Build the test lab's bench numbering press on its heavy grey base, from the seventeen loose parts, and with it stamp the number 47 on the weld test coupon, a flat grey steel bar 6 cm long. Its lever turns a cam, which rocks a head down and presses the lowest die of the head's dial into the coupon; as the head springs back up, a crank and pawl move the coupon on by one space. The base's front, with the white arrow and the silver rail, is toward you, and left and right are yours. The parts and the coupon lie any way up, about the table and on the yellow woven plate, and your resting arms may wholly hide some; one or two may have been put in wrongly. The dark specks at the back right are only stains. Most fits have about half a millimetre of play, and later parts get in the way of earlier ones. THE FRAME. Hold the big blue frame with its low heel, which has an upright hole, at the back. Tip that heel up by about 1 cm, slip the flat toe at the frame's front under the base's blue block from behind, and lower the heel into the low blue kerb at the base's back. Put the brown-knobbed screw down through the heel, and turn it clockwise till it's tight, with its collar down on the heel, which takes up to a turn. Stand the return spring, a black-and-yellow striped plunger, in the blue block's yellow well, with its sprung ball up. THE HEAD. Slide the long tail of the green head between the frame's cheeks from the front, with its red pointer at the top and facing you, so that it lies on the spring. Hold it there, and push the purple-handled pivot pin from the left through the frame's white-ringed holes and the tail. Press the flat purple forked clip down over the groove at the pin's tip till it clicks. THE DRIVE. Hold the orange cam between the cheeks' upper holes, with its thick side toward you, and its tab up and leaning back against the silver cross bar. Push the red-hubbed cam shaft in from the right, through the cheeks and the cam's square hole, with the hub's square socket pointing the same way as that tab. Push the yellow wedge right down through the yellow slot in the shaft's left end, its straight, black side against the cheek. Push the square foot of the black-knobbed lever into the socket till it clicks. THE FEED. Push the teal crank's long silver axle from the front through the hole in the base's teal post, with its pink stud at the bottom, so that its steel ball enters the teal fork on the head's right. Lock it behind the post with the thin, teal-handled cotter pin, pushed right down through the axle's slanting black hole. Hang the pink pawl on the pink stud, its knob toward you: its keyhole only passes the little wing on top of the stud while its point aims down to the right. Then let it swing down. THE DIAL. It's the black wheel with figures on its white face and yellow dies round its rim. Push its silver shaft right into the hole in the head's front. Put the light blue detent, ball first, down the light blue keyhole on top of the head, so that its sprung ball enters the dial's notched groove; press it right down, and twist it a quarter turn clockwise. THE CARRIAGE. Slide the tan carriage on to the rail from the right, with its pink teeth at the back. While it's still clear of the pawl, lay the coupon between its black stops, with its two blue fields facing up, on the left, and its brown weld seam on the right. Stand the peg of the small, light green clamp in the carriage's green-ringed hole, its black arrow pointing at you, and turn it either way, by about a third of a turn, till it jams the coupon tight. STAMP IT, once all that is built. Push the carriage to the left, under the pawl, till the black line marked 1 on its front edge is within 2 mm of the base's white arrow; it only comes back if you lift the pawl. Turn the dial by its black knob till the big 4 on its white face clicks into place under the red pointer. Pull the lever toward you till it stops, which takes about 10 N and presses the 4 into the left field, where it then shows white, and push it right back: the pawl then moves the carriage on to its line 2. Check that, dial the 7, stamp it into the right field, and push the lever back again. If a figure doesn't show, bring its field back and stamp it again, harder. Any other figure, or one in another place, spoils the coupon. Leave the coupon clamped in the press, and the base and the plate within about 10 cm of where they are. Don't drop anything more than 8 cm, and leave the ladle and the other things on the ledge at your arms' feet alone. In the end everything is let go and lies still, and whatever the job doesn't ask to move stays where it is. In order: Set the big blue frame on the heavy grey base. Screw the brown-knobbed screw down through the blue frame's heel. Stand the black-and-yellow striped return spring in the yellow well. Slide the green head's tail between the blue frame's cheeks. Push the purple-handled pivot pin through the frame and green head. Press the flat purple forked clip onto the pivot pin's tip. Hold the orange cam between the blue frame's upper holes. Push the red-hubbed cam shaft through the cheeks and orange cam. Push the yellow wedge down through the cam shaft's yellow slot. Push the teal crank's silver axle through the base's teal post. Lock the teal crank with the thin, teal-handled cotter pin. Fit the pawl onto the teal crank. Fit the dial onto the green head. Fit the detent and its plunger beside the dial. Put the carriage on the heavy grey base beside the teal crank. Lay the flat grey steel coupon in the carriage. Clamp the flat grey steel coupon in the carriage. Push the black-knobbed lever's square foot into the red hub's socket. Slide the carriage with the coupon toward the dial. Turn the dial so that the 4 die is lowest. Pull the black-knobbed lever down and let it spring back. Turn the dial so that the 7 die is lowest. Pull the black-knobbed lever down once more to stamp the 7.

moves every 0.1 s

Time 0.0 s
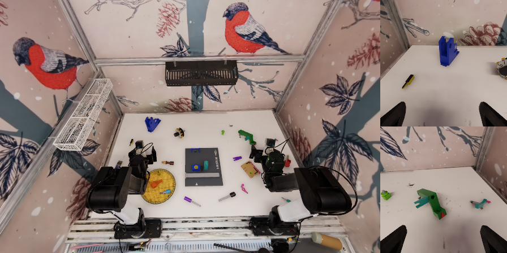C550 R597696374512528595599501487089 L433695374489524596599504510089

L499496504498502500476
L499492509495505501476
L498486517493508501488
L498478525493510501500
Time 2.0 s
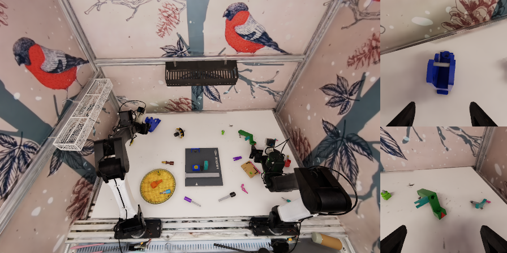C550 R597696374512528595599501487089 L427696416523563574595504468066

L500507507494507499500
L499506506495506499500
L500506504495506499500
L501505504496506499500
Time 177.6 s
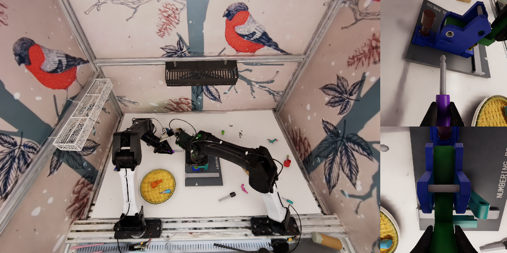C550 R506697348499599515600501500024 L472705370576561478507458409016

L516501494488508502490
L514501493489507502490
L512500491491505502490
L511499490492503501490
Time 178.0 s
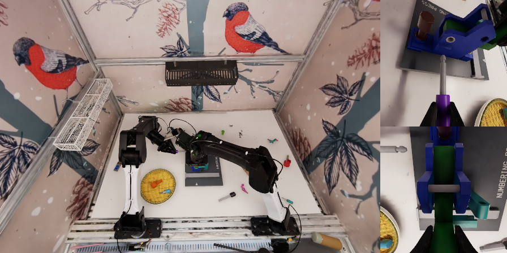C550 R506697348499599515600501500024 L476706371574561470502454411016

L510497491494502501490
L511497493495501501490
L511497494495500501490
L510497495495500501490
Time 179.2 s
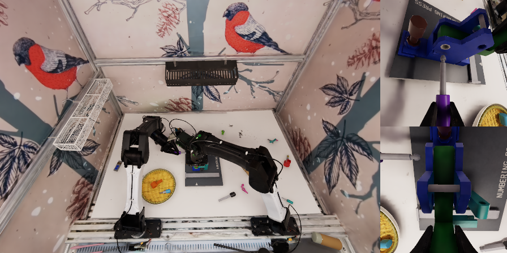C550 R506697348499599515600501500024 L480706369572561467501451413016

L500498499
hold
hold
hold
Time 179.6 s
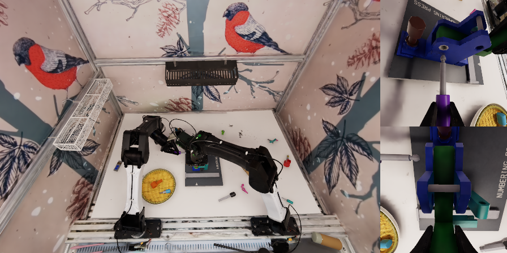C550 R506697348499599515600501500024 L480705369572560466501450414016

hold
hold
hold
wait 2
L504499501500499498490
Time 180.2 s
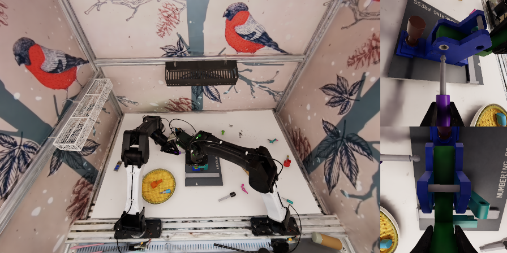C550 R506697348499599515600501500024 L480705369572560466501449414016

L507499501500499497490
L507499501500499497490
L505500501
L504501501
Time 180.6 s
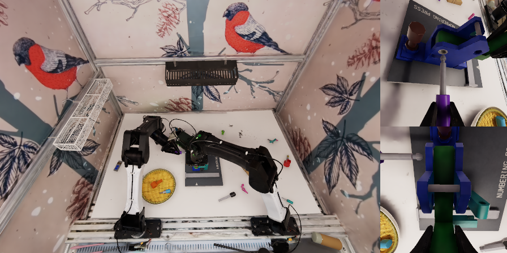C550 R506697348499599515600501500024 L482705369574558466501449414016

L502502501
L502502501
L502502501
L501502501
L501502501
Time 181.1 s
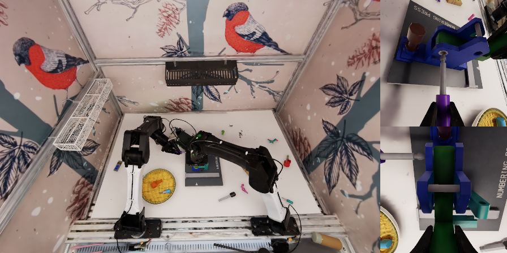C550 R506697348499599515600501500024 L482705369574558466501449414016

hold
hold
hold
hold
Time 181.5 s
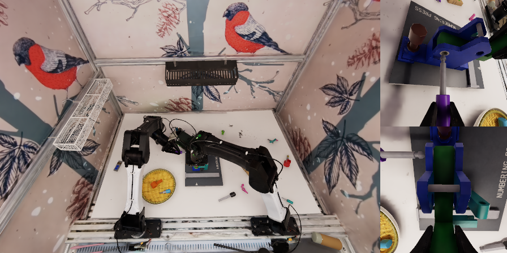C550 R506697348499599515600501500024 L482705369574558467501450414016

hold
L500500497
L501500496
L501500496
L501498498
L500497499
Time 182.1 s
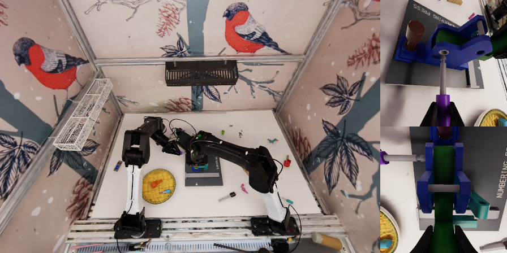C550 R506697348499599515600501500024 L482706369574558466501449414016

L500497499
L500497499
L500496500
L500495501
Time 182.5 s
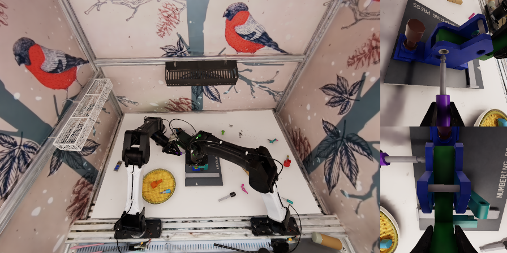C550 R506697348499599515600501500024 L482706368574558466501448414016

L500495501
L500496501
L500496501
L500496501
L500496501
L500496501
L500496501
L500496501
L500497501
hold
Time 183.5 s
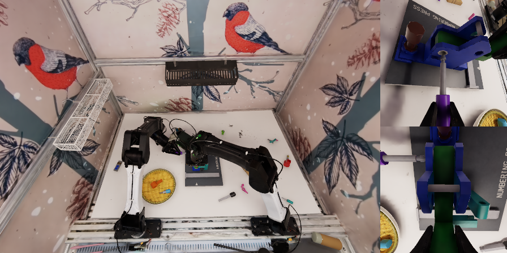C550 R506697348499599515600501500024 L482705368574558466501449414016

hold
hold
hold
L500498500500499500490
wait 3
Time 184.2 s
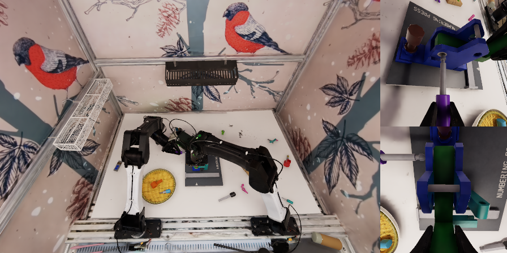C550 R506697348499599515600501500024 L483704369575558467501449414016

L499502499
L499502499
L499502499
L500502499
L500502499
hold
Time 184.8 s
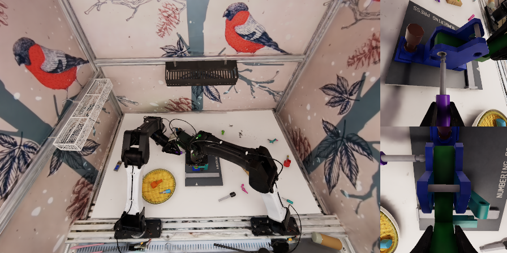C550 R506697348499599515600501500024 L483705368575558467501449414016

hold
hold
hold
L502500500500500500507
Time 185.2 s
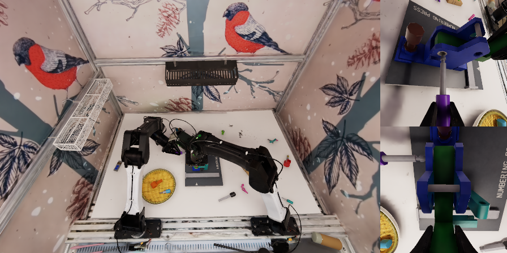C550 R506697348499599515600501500024 L483705368575558467501449414016

L504500500
L506500500
L509501500500499498500
L508500499
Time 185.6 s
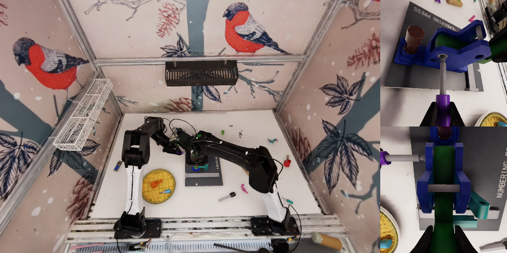C550 R506697348499599515600501500024 L484705368575557468502449414016

L509500500
L510500500
L509500500
L509500500
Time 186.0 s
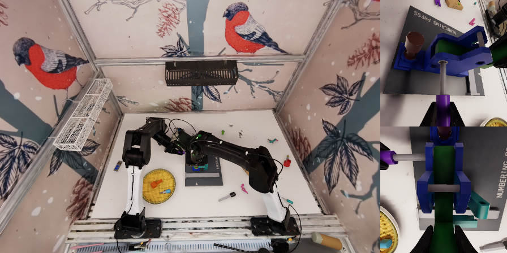C550 R506697348499599515600501500024 L486705369576557468502449414016

L509500499
L508500499
L509500500
L509500500
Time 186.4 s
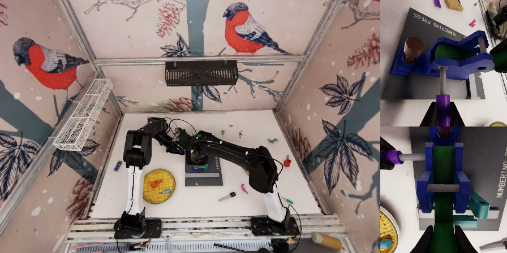C550 R506697348499599515600501500024 L488705369576557468502449414016

L508500500
L509500500
L510500500
L508500500
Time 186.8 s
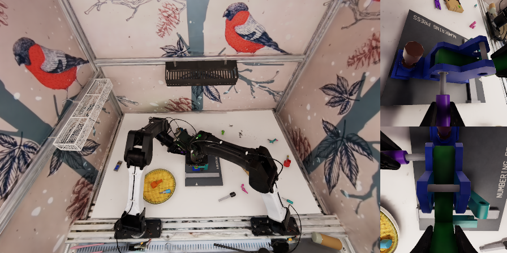C550 R506697348500599515600500500024 L490705369576556468502449414016

L509500500
L511500500
L511500500
L514500500
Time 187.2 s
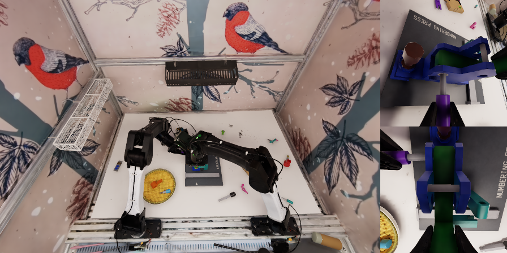C550 R506697348500599515600500500024 L490705369576557468503448415016

L516500500
L516500500502502499500
L500500500500500500500
hold
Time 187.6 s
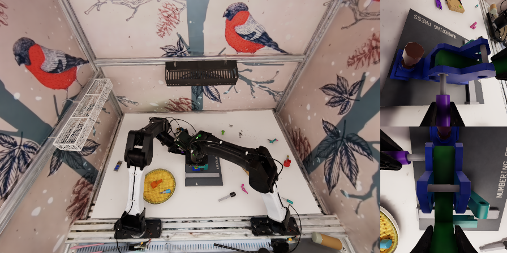C550 R506697348500599515600500500024 L490705369576557468504447415016

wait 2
L504499500500503499500
L506498501500506497500
L507497501500507497500
L510498500499506497500
L512499499498503496500
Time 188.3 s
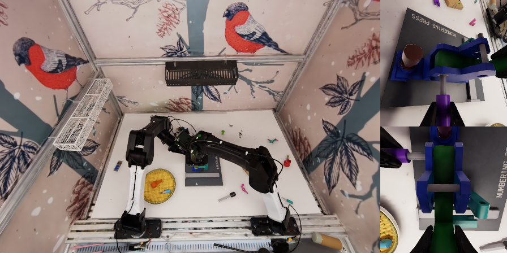C550 R506697348499599515600501500024 L490705369573559466501448414016

L512500498498502496500
L515500499498502496500
L518500500498502496500
L517500500498501496500
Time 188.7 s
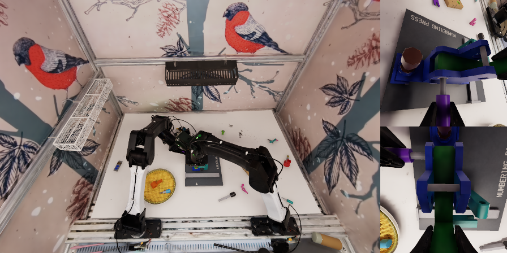C550 R506697348499599515600501500024 L492705369573559465500449414016

L517499499497501496500
L518498499497501495500
L517498500497501495500
L520498499497501495500
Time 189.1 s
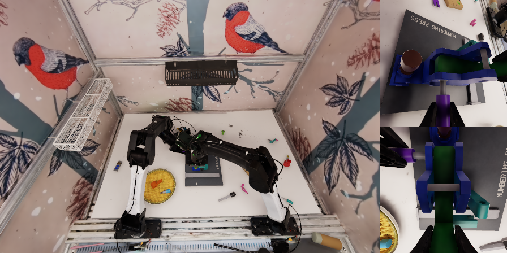C550 R506697348499599515600501500024 L492705369573559465500449414016

L523498498498501495500
L523498498498501495500
L522498498499501495500
L522498498499502495500
